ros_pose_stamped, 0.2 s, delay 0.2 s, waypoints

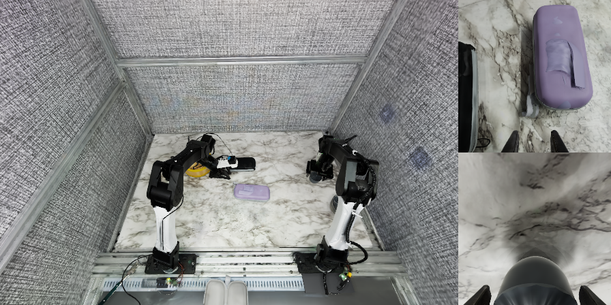R 386 -380 36, -1 1 -100, -33 -94 0, 74. L 364 70 98, -11 -68 -72, -99 13 3, 26. Camera -144 50 885, 64 2 -77, 0 -100 -2
right_pose: {position: {x: 0.3860, y: -0.3797, z: 0.0362}, orientation: {x: -0.986, y: 0.167, z: 0.003, w: 0.003}}
right_gripper: {position: 0.0741}
left_pose: {position: {x: 0.3635, y: 0.0703, z: 0.0984}, orientation: {x: 0.615, y: -0.695, z: 0.235, w: 0.288}}
left_gripper: {position: 0.0260}

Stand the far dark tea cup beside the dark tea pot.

right_pose: {position: {x: 0.3863, y: -0.3798, z: 0.0476}, orientation: {x: -0.986, y: 0.165, z: -0.002, w: 0.005}}
right_gripper: {position: 0.0739}
left_pose: {position: {x: 0.3635, y: 0.0711, z: 0.0984}, orientation: {x: 0.616, y: -0.696, z: 0.237, w: 0.284}}
left_gripper: {position: 0.0263}
